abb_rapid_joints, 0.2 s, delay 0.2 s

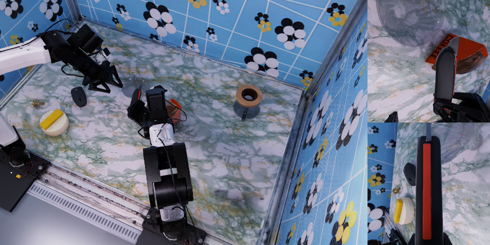R joints 34 85 43 4 -30 49, 284 -17 137, 29 80 -53, 15 -58 -80, 20. L joints -29 93 83 -53 20 -55, 313 63 197, 19 -50 -84, 30 -79 54, 56. Camera -190 -422 1011, 49 21 -85, 40 -92 0
T_ROB_R: MoveAbsJ [34.0,84.8,43.4,4.1,-30.2,48.6], vmax, fine, tool0;
T_ROB_R: g_MoveTo 19.6;
T_ROB_L: MoveAbsJ [-29.1,92.7,82.9,-52.8,20.4,-54.8], vmax, fine, tool0;
T_ROB_L: g_MoveTo 55.9;

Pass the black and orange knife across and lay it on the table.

T_ROB_R: MoveAbsJ [34.5,84.8,41.7,8.0,-32.1,48.7], vmax, fine, tool0;
T_ROB_R: g_MoveTo 7.8;
T_ROB_L: MoveAbsJ [-29.4,93.4,83.7,-51.9,21.8,-55.4], vmax, fine, tool0;
T_ROB_L: g_MoveTo 56.7;
